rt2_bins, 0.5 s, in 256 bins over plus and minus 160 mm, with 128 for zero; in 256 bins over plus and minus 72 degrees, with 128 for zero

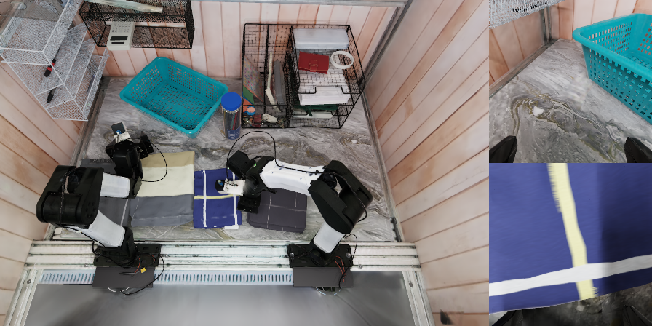R 188 -70 19, 5 16 -99, 99 -14 3, 80. L 381 343 94, 90 33 -30, 35 -94 1, 87. Camera -169 -47 950, 47 -1 -88, 0 -100 2

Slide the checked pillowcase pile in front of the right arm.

0 128 128 128 129 128 128 21 128 128 128 128 128 128 0
